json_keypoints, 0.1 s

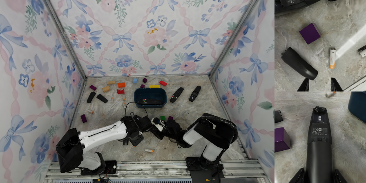R 226 -30 17, 50 71 -50, 82 -58 0, 39. L 140 93 90, 17 -3 -98, -78 -62 -11, 33. Camera -118 68 882, 61 0 -80, -3 -100 -2
{"right": {"points": [166.1, -115.1, 76.9, 201.7, -13.2, 16.7, 250.1, -47.5, 16.6]}, "left": {"points": [119.5, 96.9, 207.7, 119.2, 76.2, 86.5, 160.8, 109.2, 92.6]}}

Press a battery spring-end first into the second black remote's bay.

{"right": {"points": [166.0, -115.1, 77.0, 217.8, -24.6, 16.7, 234.1, -36.1, 16.6]}, "left": {"points": [109.9, 81.2, 198.8, 111.5, 67.5, 76.7, 152.2, 100.0, 85.0]}}
